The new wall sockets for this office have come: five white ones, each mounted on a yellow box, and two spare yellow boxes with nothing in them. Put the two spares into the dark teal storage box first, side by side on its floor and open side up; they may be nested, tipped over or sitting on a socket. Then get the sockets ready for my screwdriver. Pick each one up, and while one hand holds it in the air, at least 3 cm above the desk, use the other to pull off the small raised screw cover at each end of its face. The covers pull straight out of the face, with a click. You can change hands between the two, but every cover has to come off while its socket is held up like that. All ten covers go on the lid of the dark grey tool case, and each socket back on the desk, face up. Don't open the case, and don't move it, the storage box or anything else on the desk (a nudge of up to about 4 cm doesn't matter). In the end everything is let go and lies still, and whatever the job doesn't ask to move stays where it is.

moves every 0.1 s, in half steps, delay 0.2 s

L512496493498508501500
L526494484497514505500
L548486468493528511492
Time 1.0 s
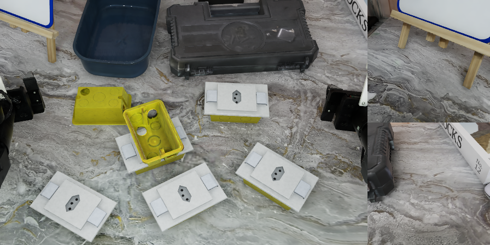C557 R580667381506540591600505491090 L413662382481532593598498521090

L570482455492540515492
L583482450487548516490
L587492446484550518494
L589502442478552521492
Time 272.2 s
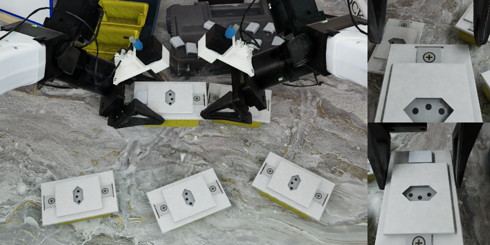C557 R504648362416554499501504600085 L489652362582557501502499400077

R471506493
R471510490
R474508490
R478508492
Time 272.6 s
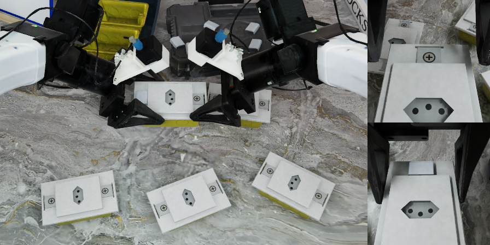C557 R500649362415552500501502600085 L489652362582557501502499400077

R480506491
R480508491
R480510488
R480508488
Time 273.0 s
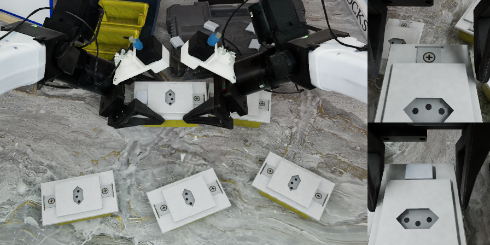C557 R498650362414552500501502600085 L489652362582557501502499400077

R484504487
R488500489
R491498489
R491498489
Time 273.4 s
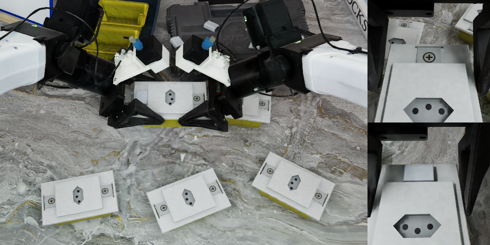C557 R496652362414552500501502600085 L489652362582557501502499400077

R493498488
R491498486
R493498488
R496498493
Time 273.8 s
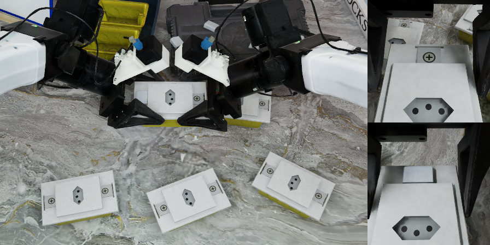C557 R496652362414552500501501600085 L489652362582557501502499400077

R499496496
R500496497
R502496499
R502496499
R502496499
R502494499
R500494500
R502496499
R500496500
R500496500
R500496500
R502496499
R500496500
R500496500
R500496500
R500496500
R500496500
R500496500501500502460
R500496500501500502460
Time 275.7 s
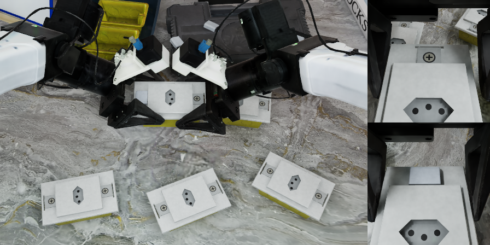C557 R495652361415552499500502600085 L489652362582557501502499400077

R499496496500498500460
R497496497501498502460
R499496498500498500460
R499496498 L500502503500500500514
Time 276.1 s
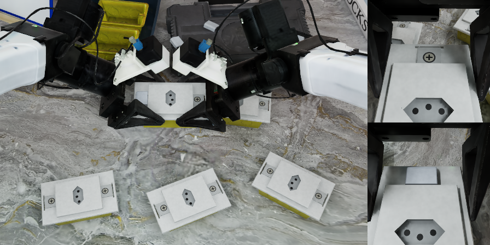C557 R495652361415552499500502600077 L489652362582557500501498400077

R499496498 L500502503500500500513
R499496498 L500502503500500500512
R497492503
R495490504505498503490
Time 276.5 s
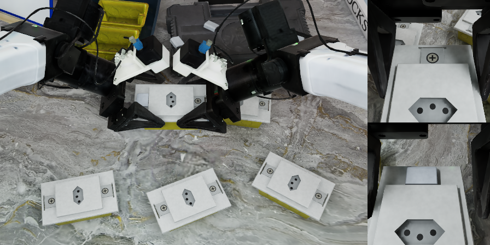C557 R496653360415553498500504600077 L489652362582557501501499400088

R495490507505500503490
R495490507505500503490 L487484497
R497490505 L476466496
R495490504 L468450493500500503500
R495492504 L461440493
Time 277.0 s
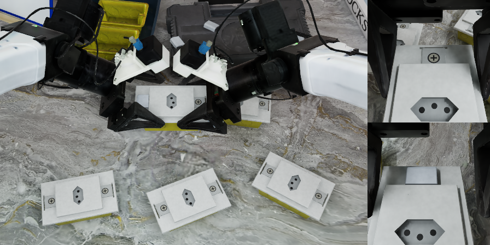C557 R496653361415553498500503600077 L489652362582557500501498400089

R497494503 L470452491
L478472489498502504500
L484488487495502507500
L484494490495502509477
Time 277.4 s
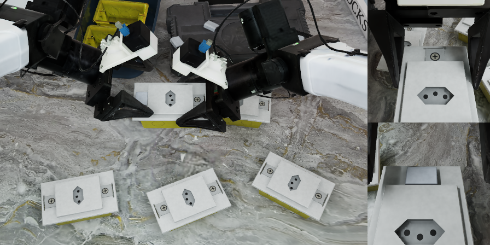C557 R495652361415552499500501600077 L484644362581558502502501400089

L482496494496500514477
L482504497499500514469
L480514498497498515481
L485526497496498511490
